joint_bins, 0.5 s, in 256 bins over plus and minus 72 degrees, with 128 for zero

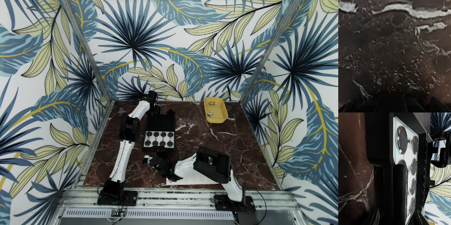R joints 71 122 58 25 48 -52, 264 102 33, 86 27 -44, 45 1 89, 39. L joints -12 152 140 -51 -5 -12, 603 189 22, 43 0 -90, 0 -100 0, 81. Camera -145 32 870, 66 2 -75, 4 -100 1

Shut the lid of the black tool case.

128 128 128 128 128 128 73 128 124 128 126 127 128 188
